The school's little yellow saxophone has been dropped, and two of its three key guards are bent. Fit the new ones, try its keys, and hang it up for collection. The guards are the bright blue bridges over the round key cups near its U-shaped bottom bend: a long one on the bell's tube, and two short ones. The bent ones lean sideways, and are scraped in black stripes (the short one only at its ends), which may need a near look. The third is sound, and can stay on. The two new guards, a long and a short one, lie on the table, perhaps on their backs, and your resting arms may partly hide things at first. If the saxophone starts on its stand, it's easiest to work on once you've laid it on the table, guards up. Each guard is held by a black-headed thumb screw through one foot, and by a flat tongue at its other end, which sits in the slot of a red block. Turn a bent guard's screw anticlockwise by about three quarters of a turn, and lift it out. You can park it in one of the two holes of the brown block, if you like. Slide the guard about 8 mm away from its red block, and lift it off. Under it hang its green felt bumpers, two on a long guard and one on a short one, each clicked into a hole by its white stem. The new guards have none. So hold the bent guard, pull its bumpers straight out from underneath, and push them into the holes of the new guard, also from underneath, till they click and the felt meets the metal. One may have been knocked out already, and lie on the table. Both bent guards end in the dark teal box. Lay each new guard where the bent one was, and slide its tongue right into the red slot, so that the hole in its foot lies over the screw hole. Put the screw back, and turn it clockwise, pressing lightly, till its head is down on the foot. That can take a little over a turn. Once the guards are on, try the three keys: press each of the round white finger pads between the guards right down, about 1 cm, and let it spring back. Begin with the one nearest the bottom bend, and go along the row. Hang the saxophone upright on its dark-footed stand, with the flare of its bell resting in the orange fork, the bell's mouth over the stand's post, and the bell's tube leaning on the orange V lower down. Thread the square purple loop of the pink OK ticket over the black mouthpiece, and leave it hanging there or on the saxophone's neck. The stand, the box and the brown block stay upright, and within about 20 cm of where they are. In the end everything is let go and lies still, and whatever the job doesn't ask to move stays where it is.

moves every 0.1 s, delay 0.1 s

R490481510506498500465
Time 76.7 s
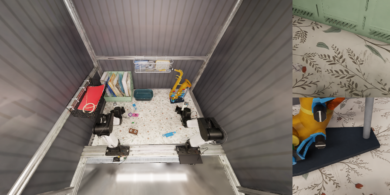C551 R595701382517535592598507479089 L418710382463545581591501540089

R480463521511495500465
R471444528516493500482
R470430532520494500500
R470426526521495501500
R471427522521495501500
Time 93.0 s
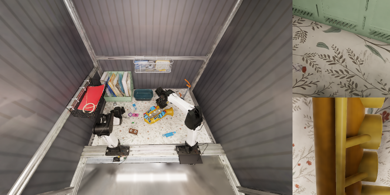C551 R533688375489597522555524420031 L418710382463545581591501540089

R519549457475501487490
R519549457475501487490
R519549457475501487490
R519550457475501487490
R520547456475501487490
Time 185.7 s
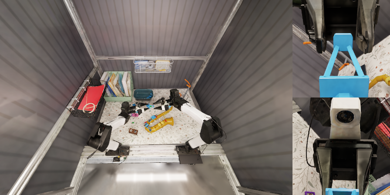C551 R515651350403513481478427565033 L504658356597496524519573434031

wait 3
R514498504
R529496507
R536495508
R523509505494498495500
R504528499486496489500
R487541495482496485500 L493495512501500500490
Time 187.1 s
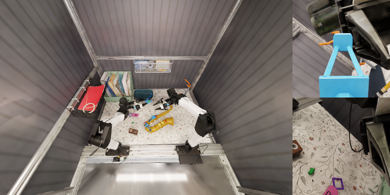C551 R516660351407528476464443574033 L500650365597493525521577439031

R477535506488506484500 L480499527498501502490
R475536507488507483500 L478499527498502502490
R477532507490507485500 L479500525498502502490
R475535506489509485500 L475500526499501503490
R474537506489511484500 L473501525498502503490
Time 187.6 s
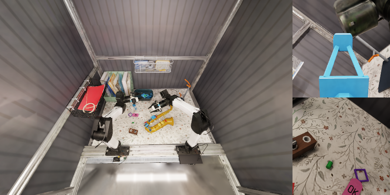C551 R506671351413542475458461582033 L492645376597493525521579442031

R477534506491510486500 L475502523498502503490
R474536505490511485500 L484507516497502502490
R473537506491513485500 L493513507496502501490
R474532506492512487500 L498514503496502501490
R472534504493514487500 L497513504496501501490
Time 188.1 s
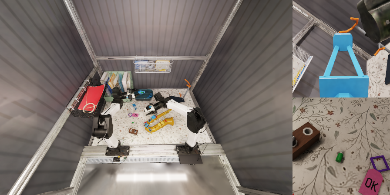C551 R496682349419555478461478589033 L485641382597494524519580443031

R471535504493515487500 L498513504496500501490
R473532505494515488500 L498513505497500501490
R470533503494516489500 L499511504
R471532504495517490500 L499508503
R472530503496517491500 L498503501
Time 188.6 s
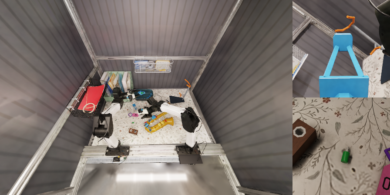C551 R485692347426565483471491595033 L485644382597496524518579441031

R480522505497513494500
R483518506498513496500
R485516507499512497500
R484516506499511497500
R485518502499509497500
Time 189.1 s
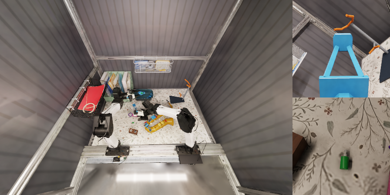C551 R479698345430571491484497599033 L485645383597496524518578441031

R487517503499508498500
R489514505500507498500
R489513505500506499500
R489514504500506499500
R489513503500505499500
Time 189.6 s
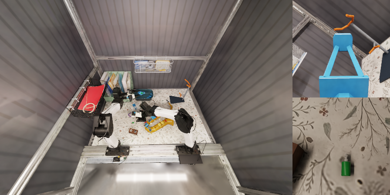C551 R475702344432573494491499600033 L485645383597496524518578441031

R490511503500504499500
R493509504500503500500
R494508505
R496508505
R496508505
